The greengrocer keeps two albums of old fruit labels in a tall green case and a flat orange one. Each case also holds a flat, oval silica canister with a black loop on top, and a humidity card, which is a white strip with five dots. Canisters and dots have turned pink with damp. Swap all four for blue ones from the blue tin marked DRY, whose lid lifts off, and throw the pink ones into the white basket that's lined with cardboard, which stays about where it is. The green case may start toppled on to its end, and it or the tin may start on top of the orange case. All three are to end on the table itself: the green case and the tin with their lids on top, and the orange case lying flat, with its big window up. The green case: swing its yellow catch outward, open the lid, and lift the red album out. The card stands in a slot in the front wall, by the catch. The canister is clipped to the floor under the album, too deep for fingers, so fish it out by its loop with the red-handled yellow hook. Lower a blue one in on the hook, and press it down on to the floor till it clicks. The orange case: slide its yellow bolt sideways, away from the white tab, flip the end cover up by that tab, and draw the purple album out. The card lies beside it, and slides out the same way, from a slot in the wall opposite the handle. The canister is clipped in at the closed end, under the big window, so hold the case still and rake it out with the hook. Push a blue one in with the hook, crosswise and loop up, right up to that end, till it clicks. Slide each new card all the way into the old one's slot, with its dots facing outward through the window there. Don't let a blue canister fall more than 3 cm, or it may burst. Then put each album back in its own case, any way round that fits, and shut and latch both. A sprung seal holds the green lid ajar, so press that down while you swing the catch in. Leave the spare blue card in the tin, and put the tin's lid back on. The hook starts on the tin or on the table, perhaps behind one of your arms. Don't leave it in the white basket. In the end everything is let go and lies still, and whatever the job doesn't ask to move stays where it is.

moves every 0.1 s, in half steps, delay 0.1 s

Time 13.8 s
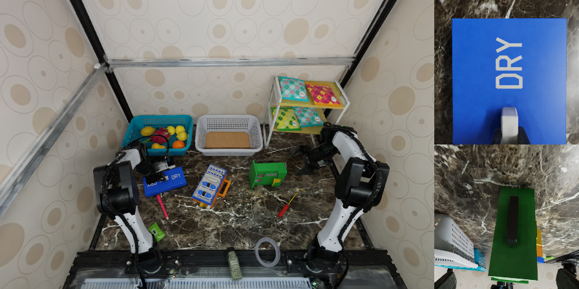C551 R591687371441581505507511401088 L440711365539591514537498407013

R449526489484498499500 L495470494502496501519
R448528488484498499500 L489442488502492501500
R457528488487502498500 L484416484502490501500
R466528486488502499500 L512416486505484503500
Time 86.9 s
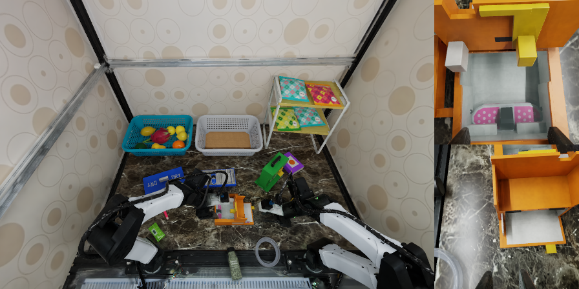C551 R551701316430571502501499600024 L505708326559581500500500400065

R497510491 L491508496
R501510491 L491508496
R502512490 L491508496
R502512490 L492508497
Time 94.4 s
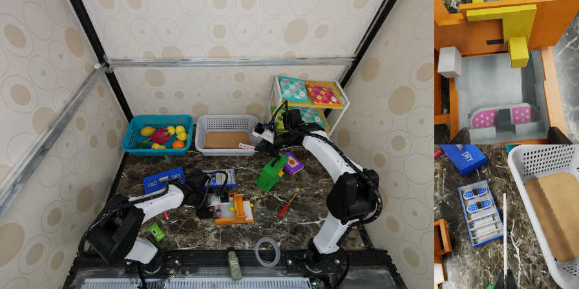C551 R545667380428567520525498597001 L505708326559580500499500400065

R475492553494514501500 L492506494
R466492574497514501500 L491508496
R474494555499510502500 L491506496
R474504552499512502500 L491506496
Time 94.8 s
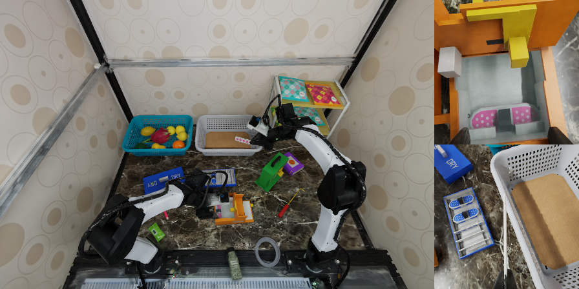C551 R541668389430568522530500595001 L505708326559580500499500400065

R471508556500514500500 L491506496
R462508576503516499500 L491508496
R469504559504512501500 L491508496
R472516554504514501500 L492506497
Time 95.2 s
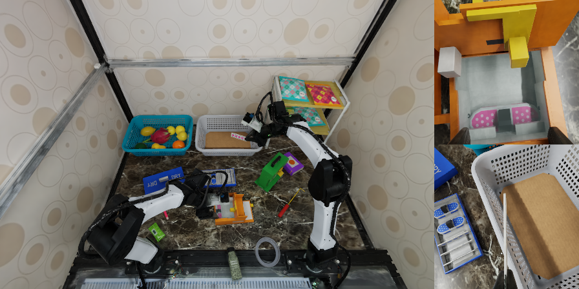C551 R536672398432569525536501593001 L505708326559580500499500400065

R472522554504516501500 L491506496
R466524564506516502500 L491506496
R469516556506514502500 L492506497
R474514548506512502500 L491508496
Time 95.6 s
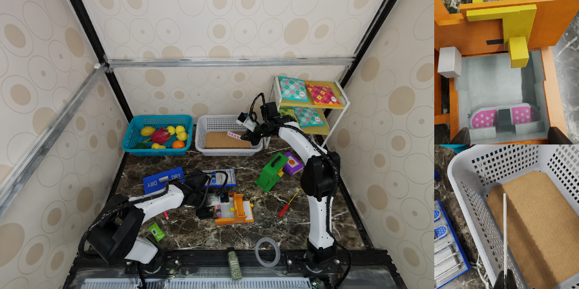C551 R532679405435571529542502591001 L505708326559580500499500400065

R479504541508512503500 L492506497
R480500540509510501500 L492506497
R481500535508508503500 L491506496
R481500531508506503500 L491506496
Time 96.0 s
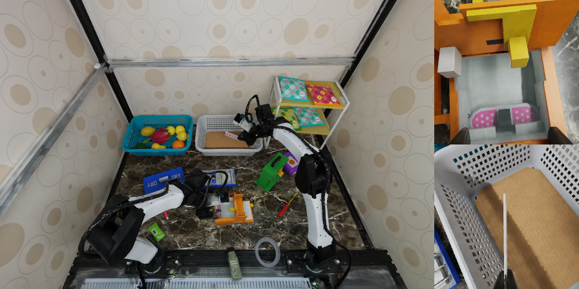C551 R530684410438572532547502588001 L505708326559580500499500400065

R485496526508506503500 L492508497
R485492526508504503500 L492506497
R485490526508504503500 L491506496
R485490526508504503500 L491506496
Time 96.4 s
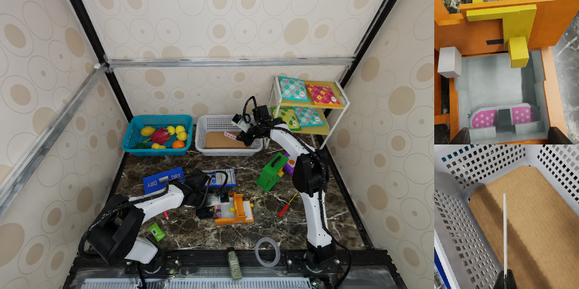C551 R529687412439572533549501587001 L505708326559580500499500400065

R485494521508504503500 L492508497
R487488518508502503500 L492506497
R489484516508500503500 L491506496
R491482513508500503500 L492506497
